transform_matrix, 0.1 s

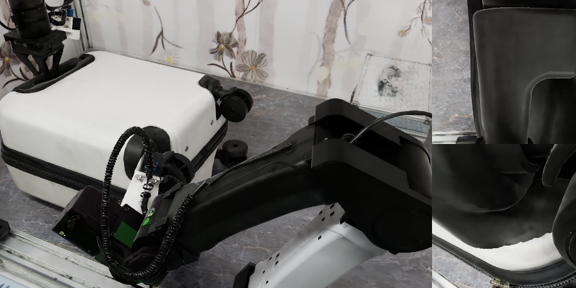R 80 -42 121, 69 55 -48, 39 -83 -39, 6. L 266 268 212, -2 -1 -100, -2 -100 1, 28. Camera -301 -367 642, 72 32 -62, 41 -91 0
right matrix: 0.610 0.389 0.690 0.080 -0.086 -0.834 0.546 -0.042 0.788 -0.392 -0.475 0.121; gripper: 0.006
left matrix: 1.000 -0.021 -0.020 0.266 -0.021 -1.000 -0.014 0.268 -0.020 0.014 -1.000 0.212; gripper: 0.028

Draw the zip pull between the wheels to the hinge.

right matrix: 0.538 0.524 0.660 0.082 0.088 -0.814 0.575 -0.051 0.838 -0.251 -0.484 0.116; gripper: 0.002
left matrix: 0.998 -0.049 -0.035 0.270 -0.049 -0.999 0.008 0.270 -0.035 -0.006 -0.999 0.205; gripper: 0.016
